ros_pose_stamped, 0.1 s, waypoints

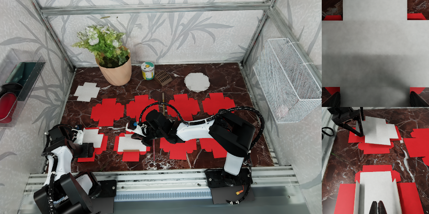R 204 115 101, 12 84 -53, 99 -14 -1, 1. L 182 364 41, 35 -2 -94, -6 -100 0, 79. Camera -154 3 903, 54 -3 -84, -8 -100 -2
right_pose: {position: {x: 0.2041, y: 0.1149, z: 0.1008}, orientation: {x: -0.663, y: -0.572, z: -0.364, w: 0.318}}
right_gripper: {position: 0.0014}
left_pose: {position: {x: 0.1816, y: 0.3644, z: 0.0414}, orientation: {x: 0.984, y: -0.027, z: 0.176, w: 0.005}}
left_gripper: {position: 0.0792}

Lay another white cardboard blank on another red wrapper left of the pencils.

right_pose: {position: {x: 0.2041, y: 0.1142, z: 0.1010}, orientation: {x: -0.664, y: -0.571, z: -0.363, w: 0.317}}
right_gripper: {position: 0.0008}
left_pose: {position: {x: 0.1763, y: 0.3643, z: 0.0234}, orientation: {x: 0.995, y: -0.021, z: 0.098, w: -0.002}}
left_gripper: {position: 0.0751}
